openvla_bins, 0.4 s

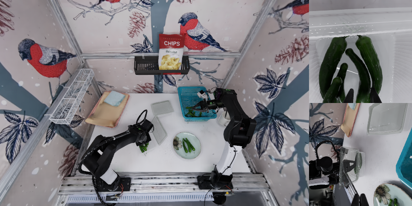R 264 37 843, -89 23 40, 46 37 81, 0. L -73 271 900, 7 43 90, 93 -36 11, 21. Camera 898, 0 -64 -77

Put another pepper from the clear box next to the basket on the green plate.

128 128 128 128 128 128 0 129 130 130 128 128 128 59
